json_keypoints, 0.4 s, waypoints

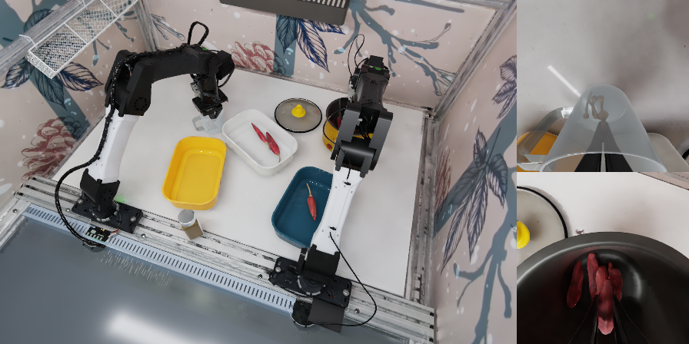R 521 -295 87, 29 8 -95, 27 -96 0, 19. L 422 153 45, -1 0 -100, 80 -60 -1, 4. Camera -252 -246 842, 53 18 -83, 33 -94 0
{"right": {"points": [486.5, -304.6, 201.9, 515.7, -276.5, 87.3, 526.3, -314.0, 87.5]}, "left": {"points": [422.9, 153.3, 164.9, 431.0, 145.9, 44.9, 412.2, 160.1, 45.0]}}

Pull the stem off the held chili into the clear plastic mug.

{"right": {"points": [488.1, -303.3, 198.2, 516.5, -275.5, 83.4, 526.6, -311.3, 83.3]}, "left": {"points": [422.0, 153.0, 164.1, 427.7, 146.9, 43.9, 410.9, 159.6, 44.3]}}
